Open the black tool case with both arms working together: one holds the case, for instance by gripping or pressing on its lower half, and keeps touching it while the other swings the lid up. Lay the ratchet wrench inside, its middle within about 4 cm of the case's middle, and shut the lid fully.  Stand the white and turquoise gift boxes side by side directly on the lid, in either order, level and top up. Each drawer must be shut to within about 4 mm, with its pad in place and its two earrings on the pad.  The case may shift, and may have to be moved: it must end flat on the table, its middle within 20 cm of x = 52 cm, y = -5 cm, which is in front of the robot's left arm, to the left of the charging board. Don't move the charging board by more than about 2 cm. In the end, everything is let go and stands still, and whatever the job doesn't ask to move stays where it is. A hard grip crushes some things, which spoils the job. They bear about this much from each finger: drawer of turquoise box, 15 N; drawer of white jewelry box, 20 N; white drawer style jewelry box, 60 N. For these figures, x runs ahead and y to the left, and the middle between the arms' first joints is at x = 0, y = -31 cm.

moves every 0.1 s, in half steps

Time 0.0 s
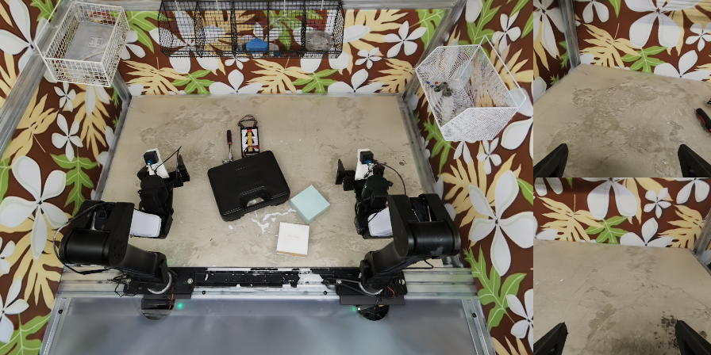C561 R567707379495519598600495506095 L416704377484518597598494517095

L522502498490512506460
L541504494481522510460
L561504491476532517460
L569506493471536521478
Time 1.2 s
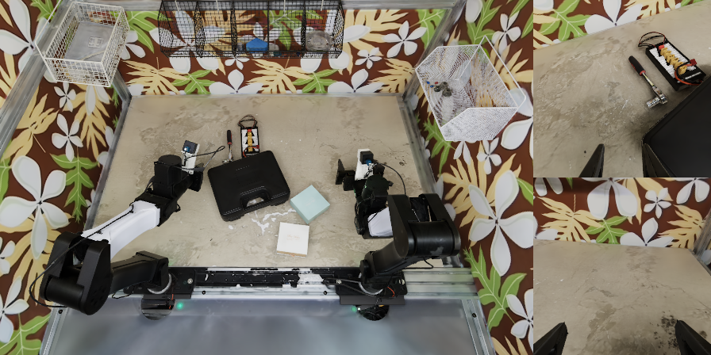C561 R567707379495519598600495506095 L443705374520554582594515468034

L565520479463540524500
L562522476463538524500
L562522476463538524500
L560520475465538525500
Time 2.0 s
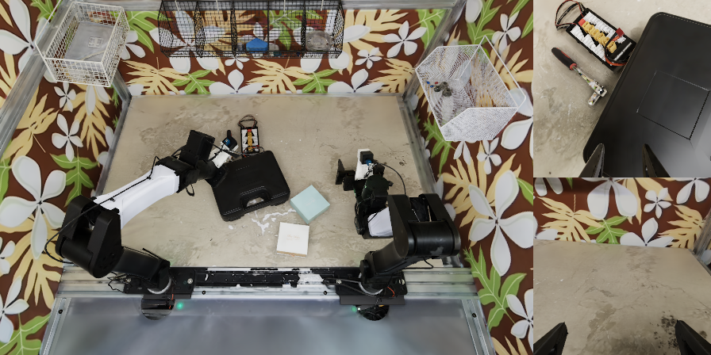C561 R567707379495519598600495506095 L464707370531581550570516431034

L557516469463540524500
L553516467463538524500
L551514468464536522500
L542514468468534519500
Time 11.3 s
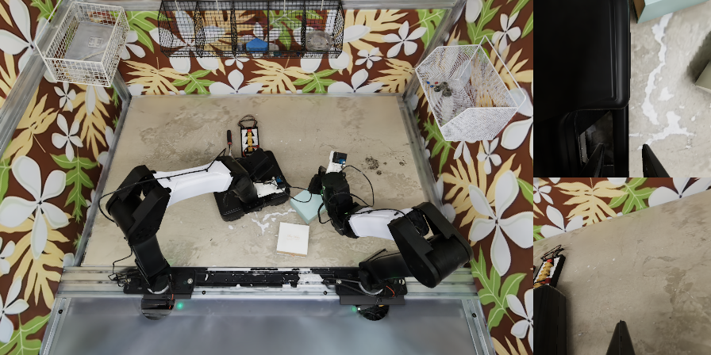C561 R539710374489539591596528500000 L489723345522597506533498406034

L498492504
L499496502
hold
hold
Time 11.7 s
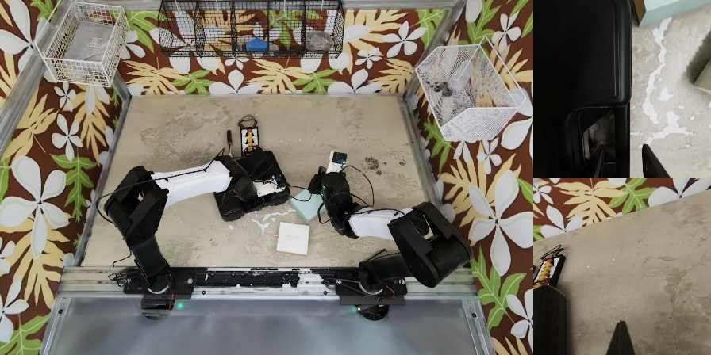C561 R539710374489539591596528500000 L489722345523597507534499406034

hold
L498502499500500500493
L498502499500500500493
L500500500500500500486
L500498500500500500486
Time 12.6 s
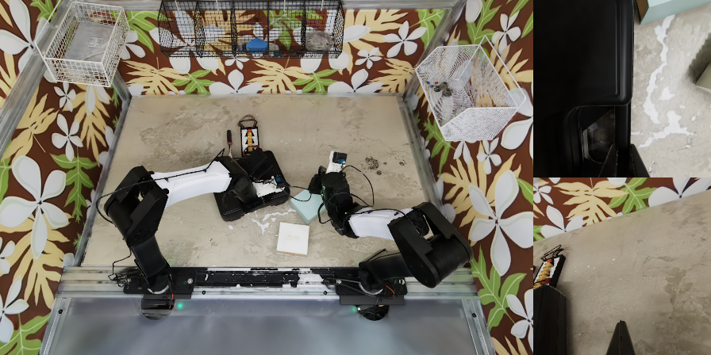C561 R539710374489539591596528500000 L489723345523597507535499406012

L502498501500500500495
L495498488500494500490
L488498476500488500490
L475498453500476500490
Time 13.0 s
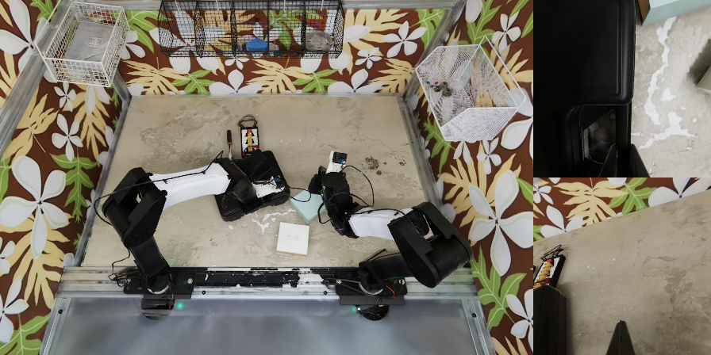C561 R539710374489539591596528500000 L489723344524597510536500407012

L463498433497464501490
L455498427496454503490
L453498435496450503490
L452500453495446504490
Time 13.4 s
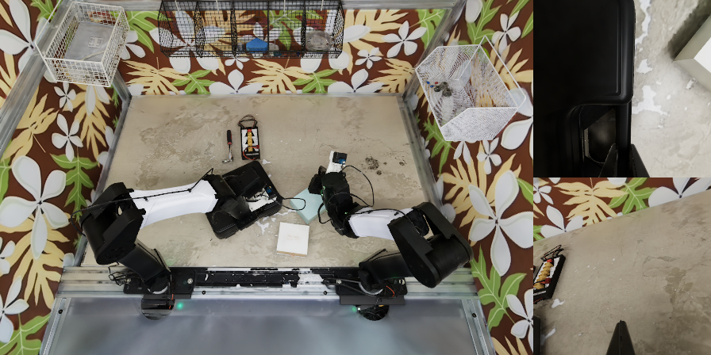C561 R539710374489539591596528500000 L484722333523596512550499413012

L450502467497444505490
L448502482497442505490
L446504492496440507490
L446504504498440508490
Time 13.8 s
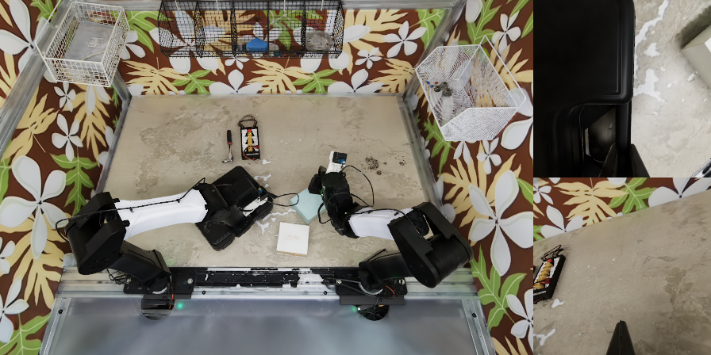C561 R539710374489539591596528500000 L480722329523596516565497424012

L444506512498438508490
L440508521497438510490
L436508528497438510490
L434510536496436512490
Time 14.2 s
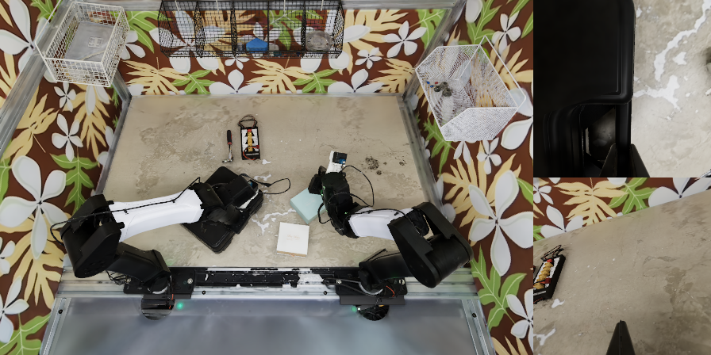C561 R539710374489539591596528500000 L476721332520596521582496442012

L432510539496438512490
L431510541496438512490
L432510544495438513490
L433510546494438512490
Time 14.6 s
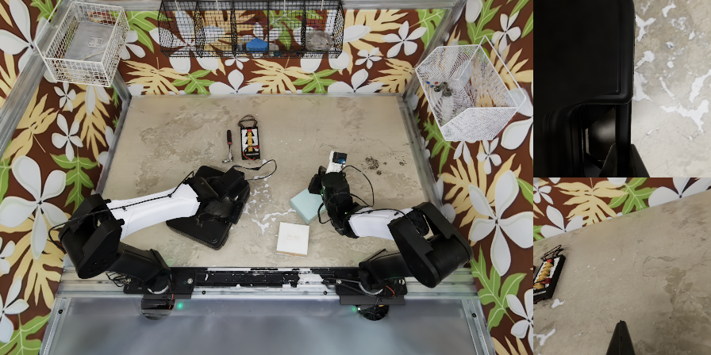C561 R539710374489539591596528500000 L470721339514596524593495463012

L435510552494438512490
L437510557494440511490
L437512560494442511490
R471506492493500510500 L444510556494446511490
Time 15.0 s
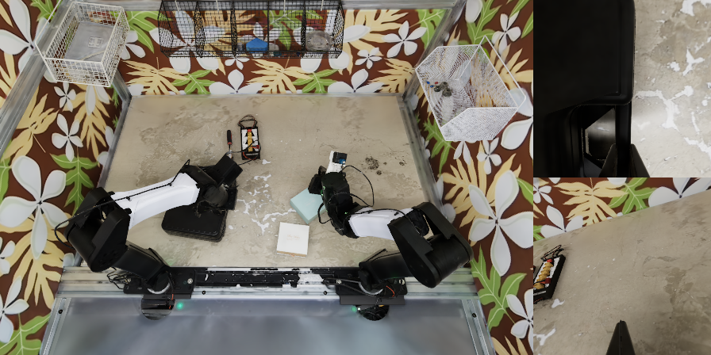C561 R539710373489539591596528500000 L464721348508596525599496487012

R440510485488500519500 L449510555494450511490
R424514481483502525500 L455508549497456510490
R426526477477506526500 L455506551497458510490
R431538476474508525500 L454506553498458508490
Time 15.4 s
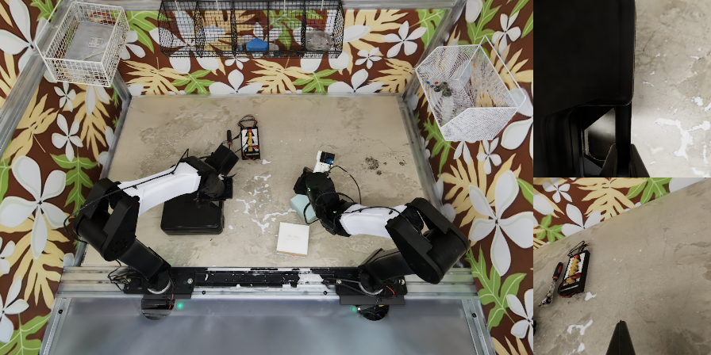C561 R525709371480541589591541501000 L460722355502597524600497504012

R437542474472510524500 L456506554498458508490
R434542475472510524500 L458506559498458508490
R434540475471510526500 L461504563499458506490
R434538475472510524500 L461504566501458507490
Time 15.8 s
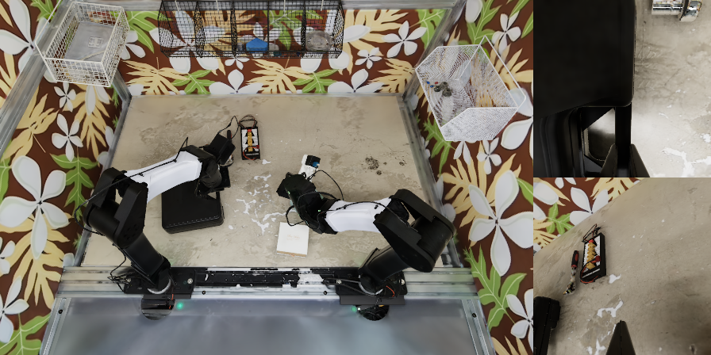C561 R511711367474548584584554496000 L455722362497598522598498521012

R434540475472510524500 L461502566502460505490
R432540474472510524500 L461502567502460505490
R434540475473508522500 L461502567502462505490
R434540475473508522500 L461502570503462506490
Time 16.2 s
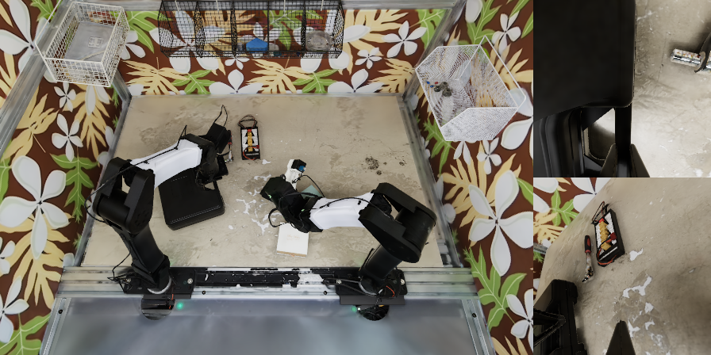C561 R498714364468552579575565488000 L452722371493598520593499536012

R432540474473508522500 L460502572503462506490
R431542473473506522500 L461502570503462506490
R427542471472506524500 L458502573503462506490
R425544470472504524500 L456502572503462506490
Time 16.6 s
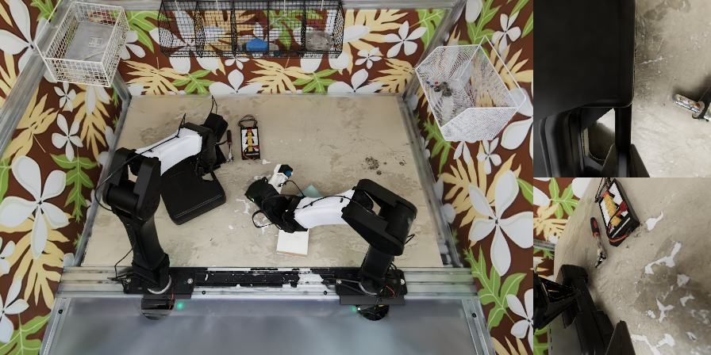C561 R485716361462555574565573479000 L448723380490598518586499550012

R426542473472504524500 L456502572503462508490
R424542472472502524500 L459502562504468509490
R423544471472502524500 L462502552504472509490
R424544469473502522500 L464502542504476509490
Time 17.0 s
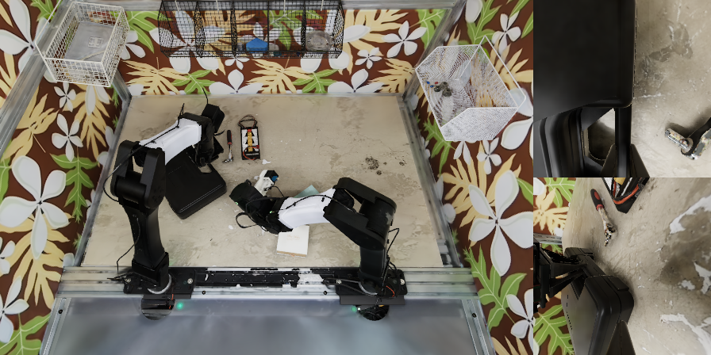C561 R471718358454556569553580470000 L445723387488598516579499561012

R422544468473502522500 L468502535504482509490
R422544468473502522500 L473502526504486509490
R424542472473502522500 L476502521504490509490
R445554489477500513500 L476502519504490509490
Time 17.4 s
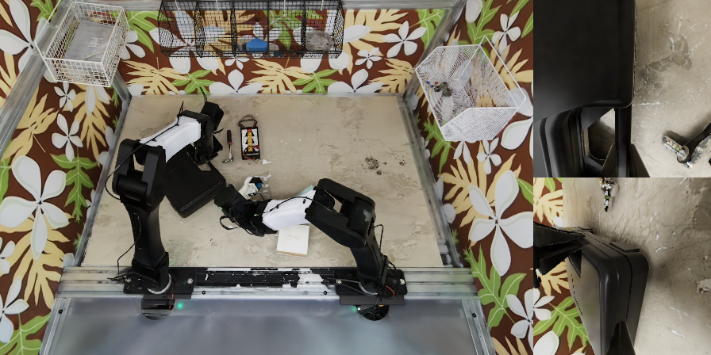C561 R458720354447556564541583462000 L445723388488598516577499563012

R463562506484500505500 L476504519504490509490
R475562518489500499500 L476502519504490509490
R478554525495498497500 L476502519504490509490
R479540527 L476504519504490509490
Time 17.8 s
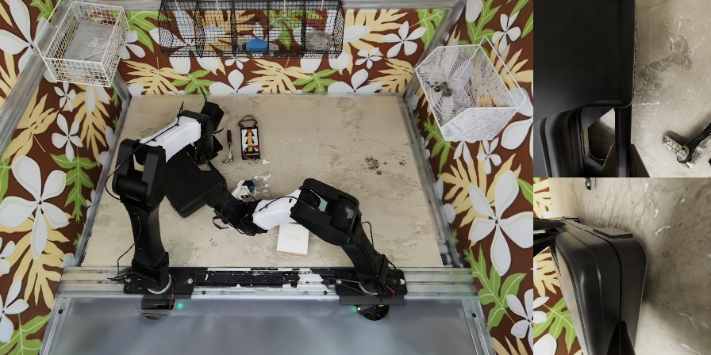C561 R452726355445558561540582458000 L444723388488598516577499564012

R482530531 L476504519504490509490
R487526525 L479504518503492508490
R492522523 L486504513503494508490
R494522520 L495506506501496507490
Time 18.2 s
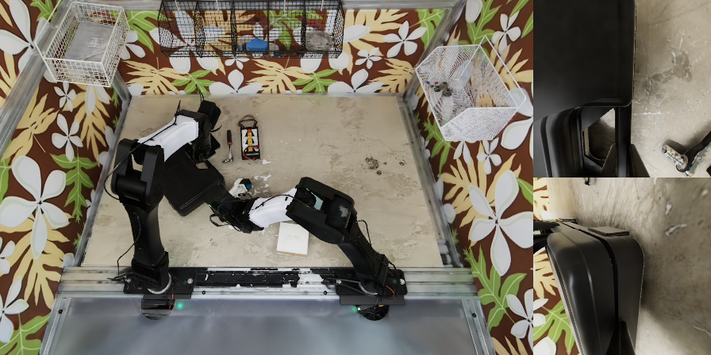C561 R450727357445558560539581458000 L442722390487598517576499566012

R497522519 L496498503503496504490
R494522520 L496494500504496500490
R494522520 L496492498504496500490
R495522518 L496486498506496497490
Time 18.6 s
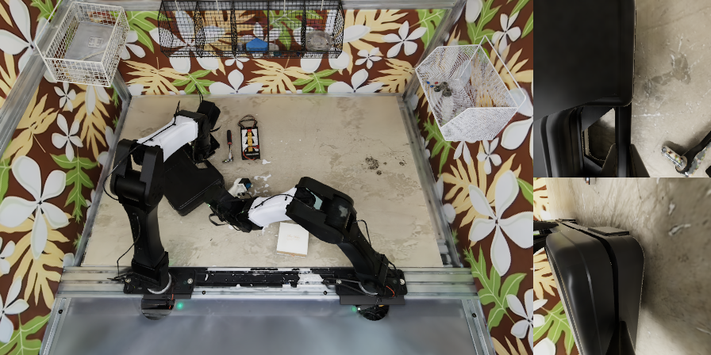C561 R449726357446558560540581457000 L442722390486597519575498566012

R497524519 L497482496507496495490
R498524517 L497478496509496491490
R498524517 L500476496509498491490
R498524517 L502482496504498493490
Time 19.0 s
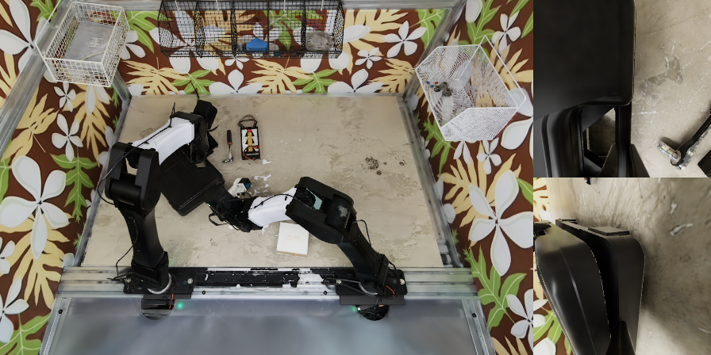C561 R449726357445558560540581457000 L441719390489597523575493566012

R498524517 L502490496
R501524516 L502492496
R501524516 L505494496
R502524514 L505494496
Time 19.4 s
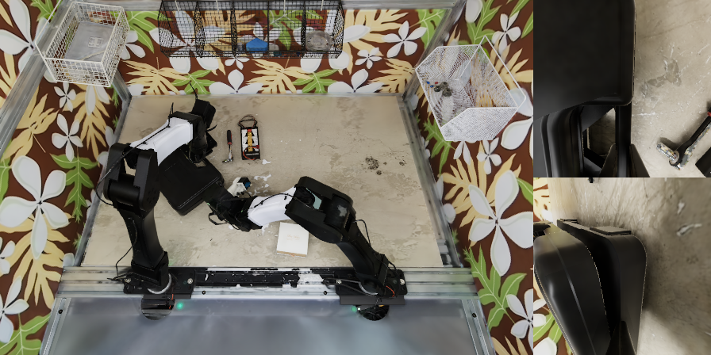C561 R449726358445558560539582458000 L441719390489597524574492566012

R502526513 L505494496
R502524513 L504494493
R502526513 L505494494
R502526513 L505494494
R502524513 L505494494
R502524513 L505494494
R502526514 L502478492506498489490
R499524515 L500462491514498482490
R500524518 L496442487524500472490
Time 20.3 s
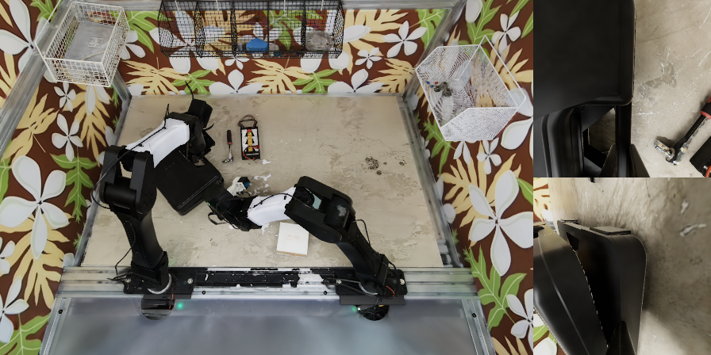C561 R448726358445558560540582458000 L440716390493596529573485567012

R501524516 L495432484527500465490
R502524514 L493430478528502463490
R502526514 L494432477528504463490
R502526514 L491434473528506463490
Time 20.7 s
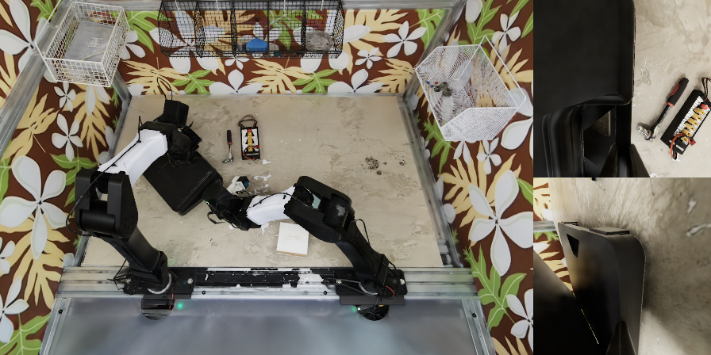C561 R447726358444557560539582458000 L435705388508589545567462564012

R504526513 L491436470529508461490
R504526513 L490438468529510461490
R505526512 L489440465529510461490
R507526513 L487446464529512461490
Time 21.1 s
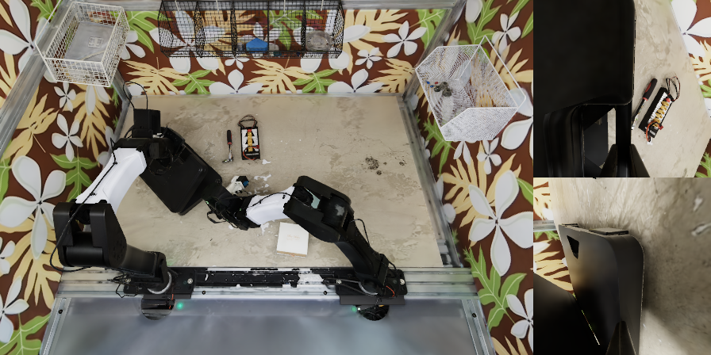C561 R447726359444557560539582458000 L430695384522577560557440556012

R507526513 L487448460530514459490
R507526513 L484452458530514459490
R507526513498502495500 L482456457530514459490
R510526512498502495500 L482462457532514460490
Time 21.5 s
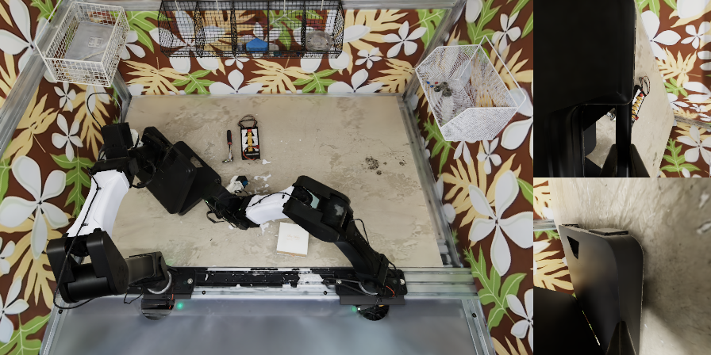C561 R446726359443557560539582458000 L423687377534560572544422544012

R510526512498502495500 L481466454533514458490
R511526513499502493500 L479470453533516458490
R511526513499502493500 L477476454533516458490
R511526513499502493500 L474480455533516458490
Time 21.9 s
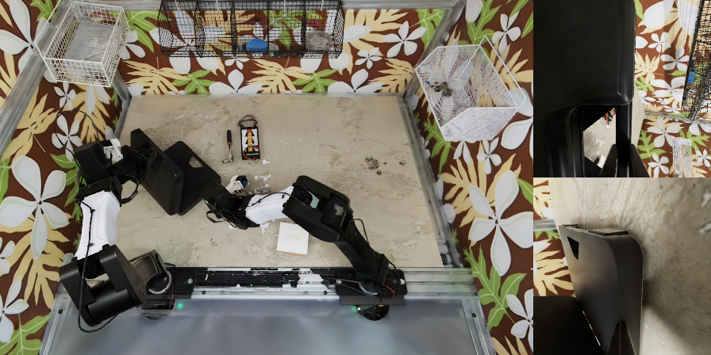C561 R446726359443557560539582458000 L415682370544539581529409529012

R511526513499502493500 L472486454533516458490
R512526511499502493500 L476490460530516464490
R512526508499502493500 L484496467526514468490
R512526506499502493500 L498500478516514479490
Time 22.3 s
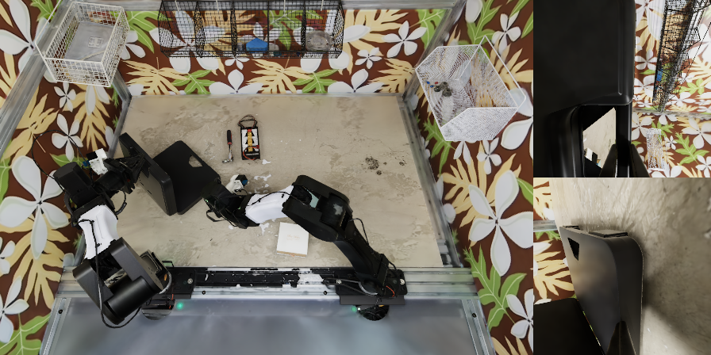C561 R446726360443557560538582458000 L409680364548519585514402514012

R512526506499502493500 L508502488507514486490
R511526506499502493500 L512504495503512490490
R512526504497502492500 L513506496502512492490
R528508485497500492500 L513506496502512492490
